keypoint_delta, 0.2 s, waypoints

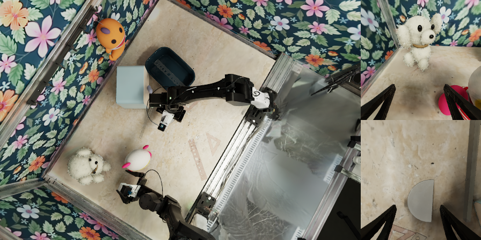R -53 1055 131, -11 96 -25, -91 1 42, 83. L -258 987 -179, -88 29 38, 40 3 91, 92. Camera 1088, 0 99 10, 100 0 0

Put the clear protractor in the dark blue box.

R502515502502500499495499504 L500500500
